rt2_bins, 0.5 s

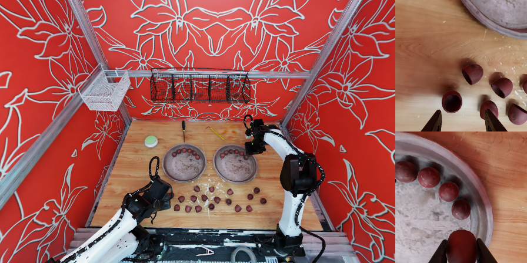R 437 -247 78, 15 5 -99, 17 -99 -2, 29. L 164 219 74, 41 -11 -91, 13 -97 18, 48. Camera -92 60 861, 66 0 -75, 1 -100 1

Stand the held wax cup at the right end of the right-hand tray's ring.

0 129 128 128 126 128 127 192 128 128 128 127 125 129 131
